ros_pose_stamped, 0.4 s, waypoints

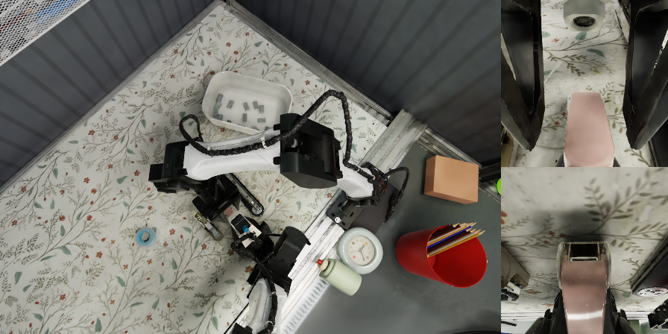R 232 -33 53, -50 8 -87, -13 -99 -1, 42. L 212 -32 12, 91 -12 -40, -13 -99 -1, 27. Camera 139 -8 760, 18 -21 -96, -76 -65 0
right_pose: {position: {x: 0.2316, y: -0.0327, z: 0.0526}, orientation: {x: -0.964, y: 0.063, z: 0.258, w: 0.022}}
right_gripper: {position: 0.0418}
left_pose: {position: {x: 0.2115, y: -0.0316, z: 0.0118}, orientation: {x: 0.835, y: -0.057, z: 0.546, w: 0.032}}
left_gripper: {position: 0.0266}

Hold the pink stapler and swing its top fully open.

right_pose: {position: {x: 0.2298, y: -0.0330, z: 0.0518}, orientation: {x: -0.963, y: 0.063, z: 0.262, w: 0.022}}
right_gripper: {position: 0.0400}
left_pose: {position: {x: 0.2069, y: -0.0274, z: -0.0017}, orientation: {x: 0.847, y: -0.076, z: 0.526, w: 0.025}}
left_gripper: {position: 0.0205}
